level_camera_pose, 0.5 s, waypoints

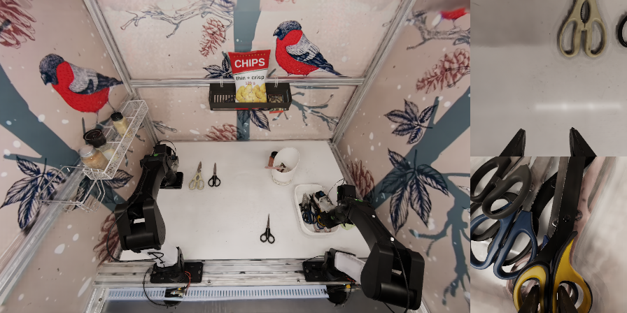R 402 837 344, -5 97 23, 93 -3 37, 15. L -274 746 465, 0 98 20, 100 0 0, 38. Camera 883, 0 76 65, 100 0 0
R600709336495597523593497537015 L431686366500598520600500500038

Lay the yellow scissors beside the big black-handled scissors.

R601697338496596526593494537000
